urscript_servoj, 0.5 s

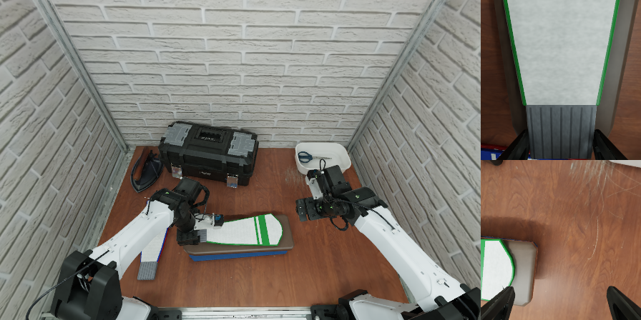R joints 18 74 69 -60 4 7, 291 -223 189, 41 7 -91, 17 -99 0, 93. L joints -23 88 65 -62 9 62, 246 171 105, 1 -18 -98, -100 -7 0, 56. Camera -44 44 864, 63 -4 -78, -3 -100 2
servoj([0.3225, 1.2991, 1.2032, -1.0402, 0.0684, 0.1247]) # right
rq_move(1) # right
servoj([-0.4026, 1.5317, 1.1263, -1.0797, 0.1535, 1.0873]) # left
rq_move(102) # left

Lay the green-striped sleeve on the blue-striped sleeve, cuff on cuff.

rq_move(0) # right
servoj([-0.4014, 1.5121, 1.1610, -1.1361, 0.1537, 1.0866]) # left
rq_move(113) # left
